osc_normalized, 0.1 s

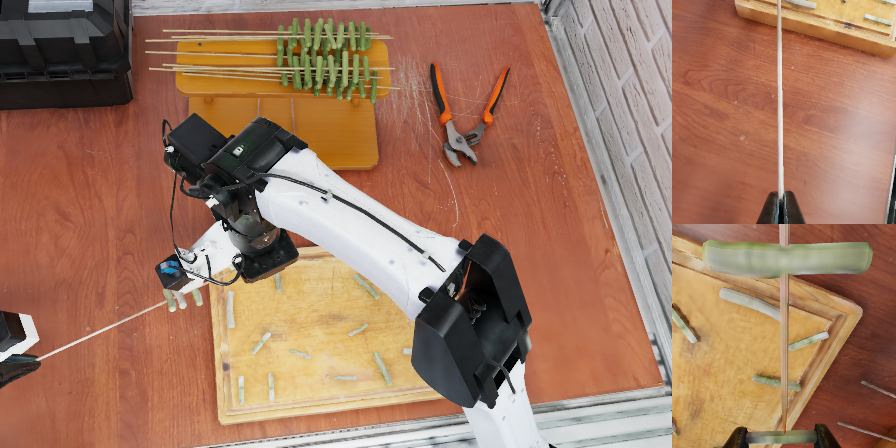R 282 5 110, -1 -1 -100, 89 45 -1, 34. L 158 268 104, 30 -63 -71, -90 -43 0, 1. Camera -4 -5 872, 40 -11 -91, -5 -99 10

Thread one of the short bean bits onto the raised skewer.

[-0.009, 0.020, -0.002, 0.003, 0.002, -0.001, 0.31, 0.000, 0.000, 0.000, 0.000, 0.000, 0.000, 1.00]
